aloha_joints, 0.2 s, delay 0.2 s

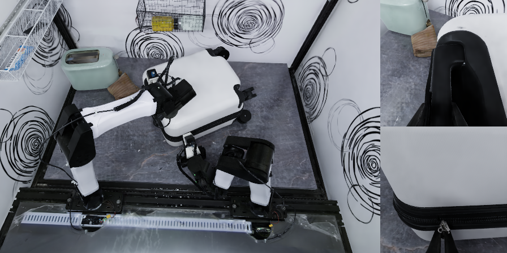R joints 70 109 18 74 44 11, 231 -22 83, 89 40 -21, 42 -91 2, 6. L joints -50 105 89 -59 -52 -68, 351 99 209, 70 39 -60, 46 -89 -4, 29. Camera -176 -43 894, 51 0 -86, 3 -100 2
[-0.865, 1.829, 1.553, -1.029, -0.900, -1.185, 0.31, 1.218, 1.895, 0.312, 1.287, 0.766, 0.187, 0.07]

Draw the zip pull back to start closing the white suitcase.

[-0.865, 1.828, 1.552, -1.028, -0.900, -1.185, 0.24, 1.132, 1.875, 0.255, 1.342, 0.525, 0.140, 0.02]
